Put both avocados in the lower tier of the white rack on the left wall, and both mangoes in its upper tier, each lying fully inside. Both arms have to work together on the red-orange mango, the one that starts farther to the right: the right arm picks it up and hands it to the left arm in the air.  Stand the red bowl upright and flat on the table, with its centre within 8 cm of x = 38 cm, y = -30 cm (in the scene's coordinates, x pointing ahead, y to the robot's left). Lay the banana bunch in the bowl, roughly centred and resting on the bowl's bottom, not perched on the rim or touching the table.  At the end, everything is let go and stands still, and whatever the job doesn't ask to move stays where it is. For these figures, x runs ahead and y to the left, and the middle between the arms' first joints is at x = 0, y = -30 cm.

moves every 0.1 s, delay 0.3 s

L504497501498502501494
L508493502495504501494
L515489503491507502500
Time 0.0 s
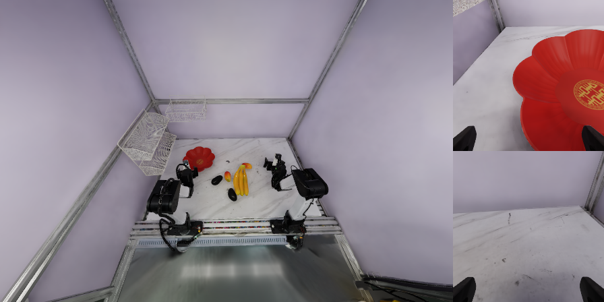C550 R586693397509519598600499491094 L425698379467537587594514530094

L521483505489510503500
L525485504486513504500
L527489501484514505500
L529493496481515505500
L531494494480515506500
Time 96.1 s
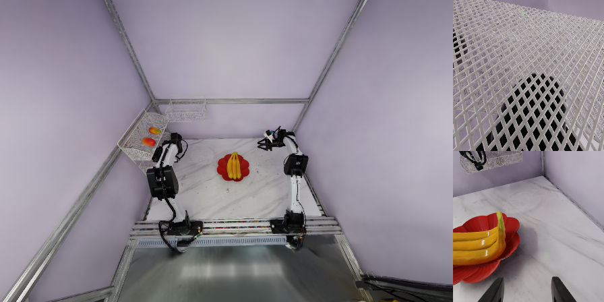C550 R559677418405528512517515597042 L383661375410544499507513401051

L502515506497505487490
L502515506497505486490
L502514506498504487490
L503511505499503491490
L503508504500503494490
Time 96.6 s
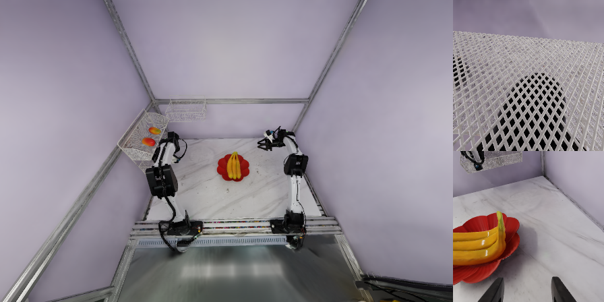C550 R559677418405528512517515597042 L382666376417556500504506400051

L503506503500502496490
L502505503500502497490
L502505503501501497490
L502504503501501497490
L501503503
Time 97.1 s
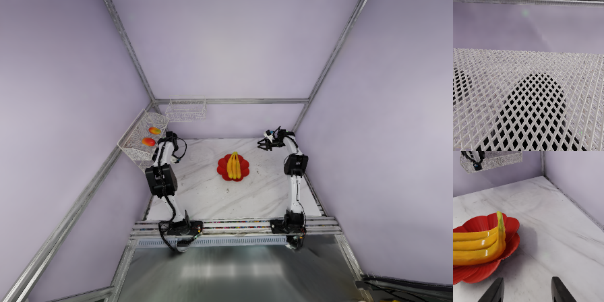C550 R559677418405528512517515597042 L382668376421561500502503400051

L500502502
L500501502
hold
hold
hold
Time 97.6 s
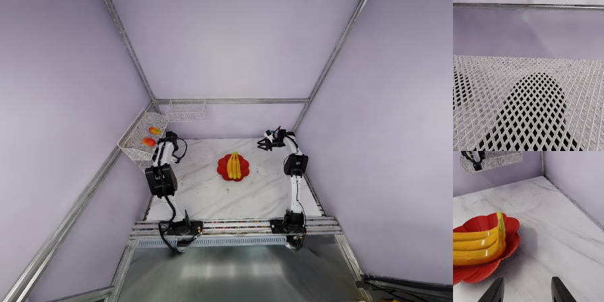C550 R559677418405528512517515597042 L383668377423564501501503400051

hold
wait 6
L500500500500500500515
L500500500500500500515
L500500500500500500514
hold
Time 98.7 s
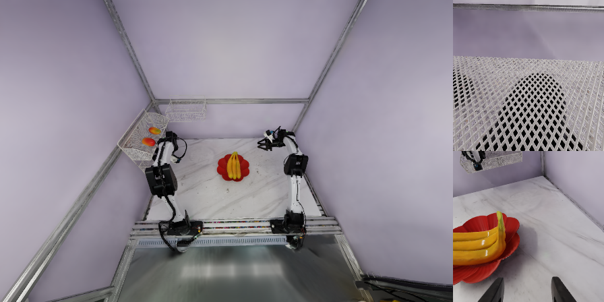C550 R559677418405528512517515597042 L383669377423564501501504400051

L505493500499501503500
L509487500499503506500
L516480501499505509500
L522473500498506511500
L529468498498507512500
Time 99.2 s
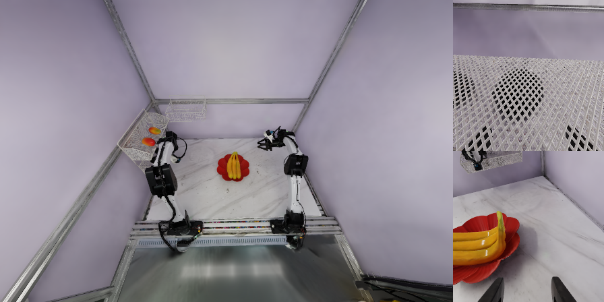C550 R559677418405528512517515597042 L383668377423564502501504400064

L532462496499507512500
L535461495500508510500
L537463495501508509500
L539471495501508506500
L539478495501508503500
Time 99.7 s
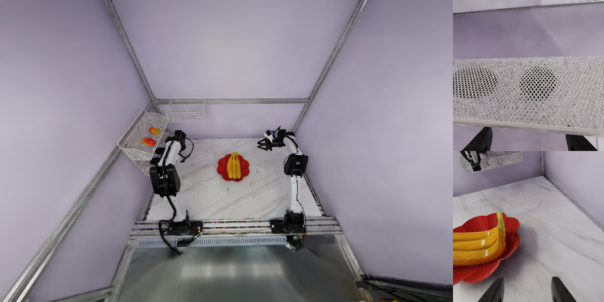C550 R559677418405528512517515597042 L394664381418557509490500401064

L540485496501508500500
L539488497501507499500
L541491498501507497500
L542495499501507495500
L540502499499507494500
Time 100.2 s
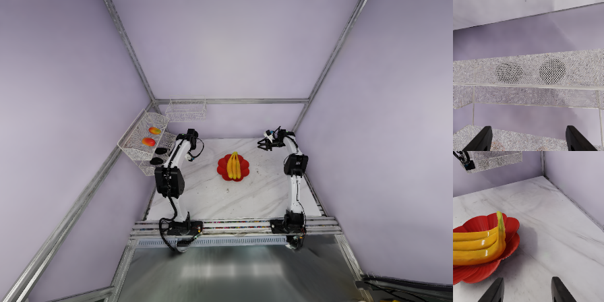C550 R559677418405528512517515597042 L412658385419554521474500403064

L535508499497506494500
L530511499497505495500
L519509498497502496500
L516507497497502496500
L514505497498502497500
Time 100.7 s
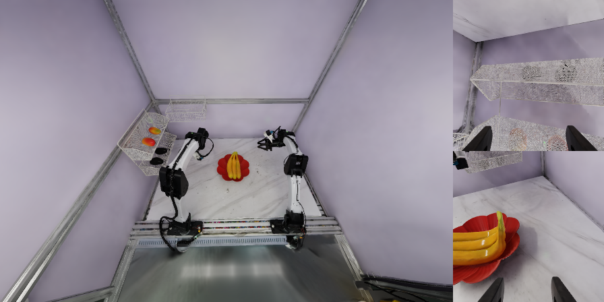C550 R559677418405528512517515597042 L426656387424557531465504406064

L515506497498502497500
L515506497498502497500
L513506497498502498500
L511505497498501498500
L511505497498501498500
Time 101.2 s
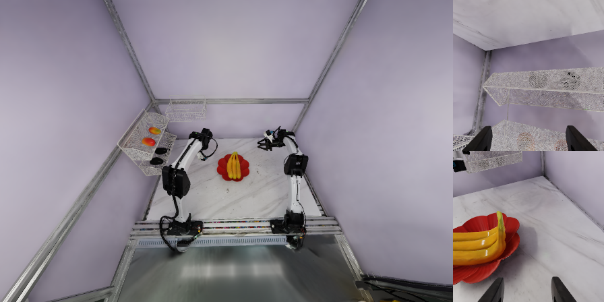C550 R559677418405528512517515597042 L432657388427560533462505408064

L512505497497501498500
L509505496497501498500
L506504496
L503503495
L502503495
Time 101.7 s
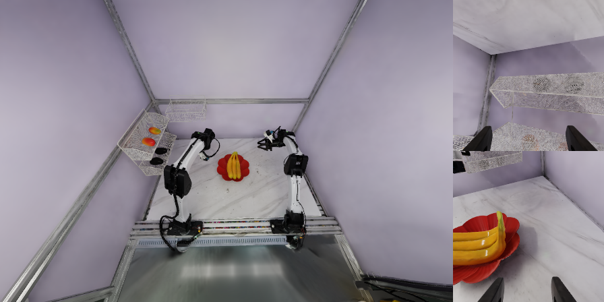C550 R559677418405528512517515597042 L436658388429562534460505409064

L502503495
L502503495
L502503496
L502502497
L501502498
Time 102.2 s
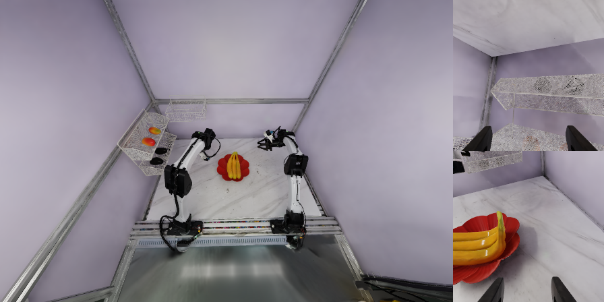C550 R559677418405528512517515597042 L437658388430563534460505409064

hold
hold
hold
hold
hold
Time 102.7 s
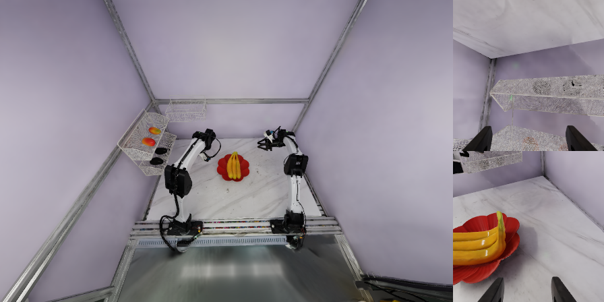C550 R559677418405528512517515597042 L437659387430564533460504408064

hold
hold
hold
hold
hold
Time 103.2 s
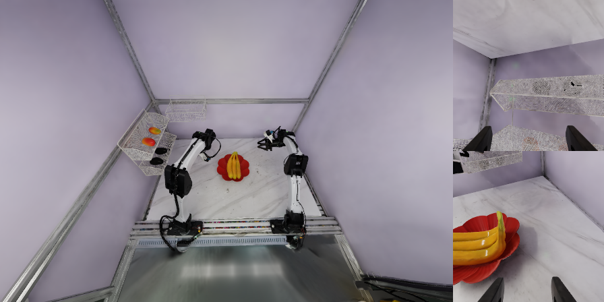C550 R559677418405528512517515597042 L437659387430564533460504408064

hold
hold
hold
hold
hold
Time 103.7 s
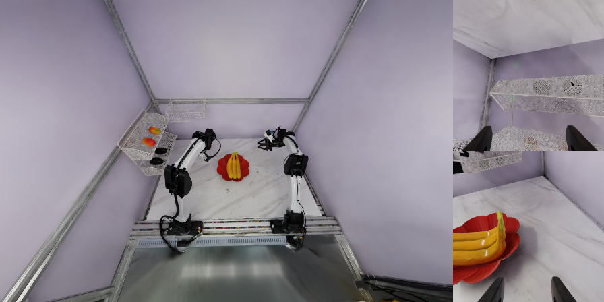C550 R559677418405528512517515597042 L437659387430564533460504408064

done
